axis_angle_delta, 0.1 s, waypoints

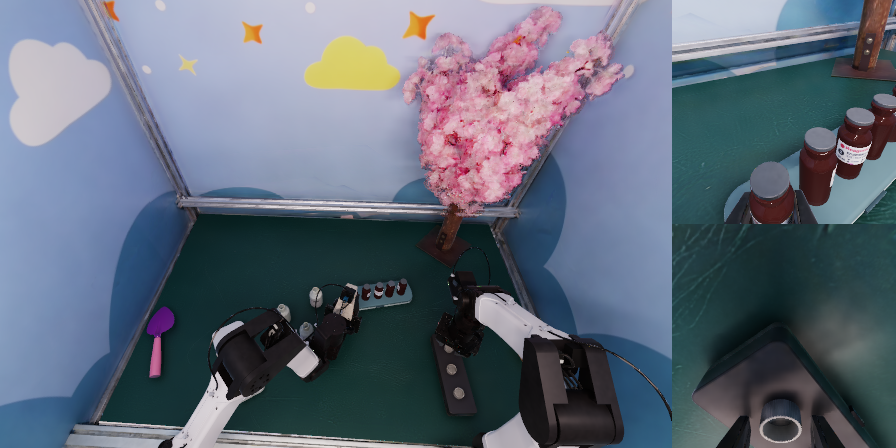R 261 -304 43, -1 0 -100, -57 -82 0, 37. L 406 -53 53, 91 -39 -16, -40 -92 -4, 25. Camera -56 -1 860, 68 0 -73, -1 -100 0

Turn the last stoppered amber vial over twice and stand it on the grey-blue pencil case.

right position: 0.0 0.0 0.0; rotation: 0.94 0.26 0.23 0.2; gripper: 3.8
left position: 0.1 0.2 -0.2; rotation: -0.23 -0.87 0.43 0.6; gripper: 0.0
